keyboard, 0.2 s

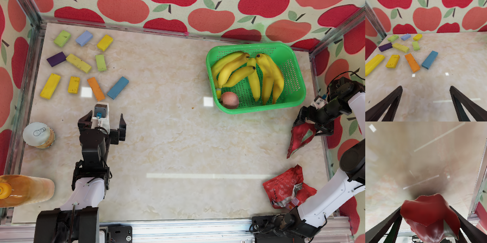R 641 812 224, -8 97 -24, 91 -3 -42, 80. L -104 781 225, 4 46 89, 100 1 -5, 89. Camera 849, 18 95 27, 98 -19 0

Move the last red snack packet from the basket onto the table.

R> d1 f1 z9
